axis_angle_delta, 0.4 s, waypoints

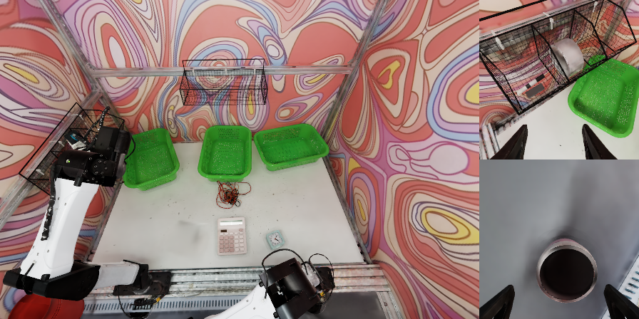R -187 107 66, -12 27 -95, 91 42 1, 91. L 269 375 395, 48 69 -54, 82 -58 -1, 55. Camera -122 -65 881, 64 0 -77, -2 -100 -1

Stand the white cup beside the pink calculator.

right position: 0.0 1.2 -0.9; rotation: 0.75 0.62 -0.23 1.5
left rotation: -0.04 0.71 -0.70 0.5; gripper: 5.4
